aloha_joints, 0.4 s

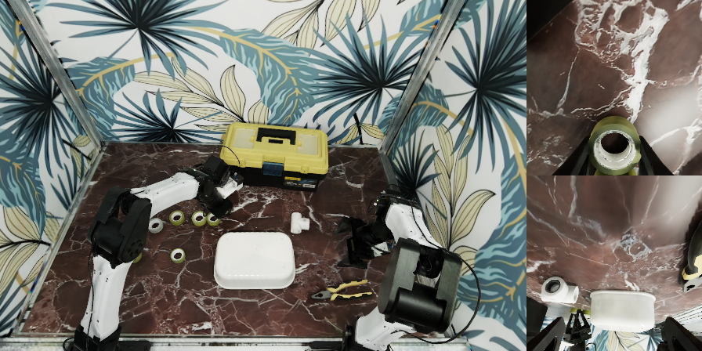R joints -19 90 58 -63 -30 71, 260 -300 86, 8 50 -86, -100 4 -7, 89. L joints -29 127 96 -39 5 16, 429 53 18, 22 -23 -95, -71 -70 1, 44. Camera -115 -58 883, 62 -2 -78, 0 -100 3
[-0.503, 2.223, 1.669, -0.687, 0.091, 0.273, 0.49, -0.327, 1.572, 1.021, -1.094, -0.532, 1.242, 0.99]

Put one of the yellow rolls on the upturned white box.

[-0.505, 2.218, 1.669, -0.702, 0.089, 0.272, 0.39, -0.327, 1.572, 1.021, -1.094, -0.532, 1.242, 1.00]
